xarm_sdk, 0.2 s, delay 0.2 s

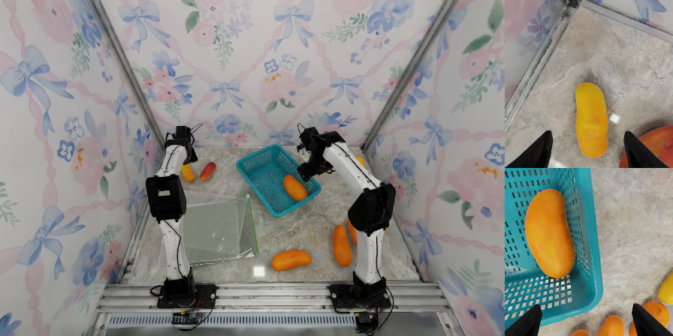R 427 -186 171, 21 -13 -97, 41 -89 20, 84. L 558 412 113, 43 32 -84, 48 -87 -9, 69. Camera -113 73 882, 63 0 -78, 0 -100 0
right.set_servo_cartesian([426.8, -185.6, 170.6, 168.1, -7.5, 26.4])
right.set_gripper_position(768)
left.set_servo_cartesian([558.4, 411.7, 112.7, -173.8, -32.2, 25.5])
left.set_gripper_position(633)

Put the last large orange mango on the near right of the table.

right.set_servo_cartesian([431.1, -140.5, 169.0, 165.9, -9.0, 29.4])
left.set_servo_cartesian([558.3, 411.8, 112.8, -173.8, -32.2, 25.4])
left.set_gripper_position(641)
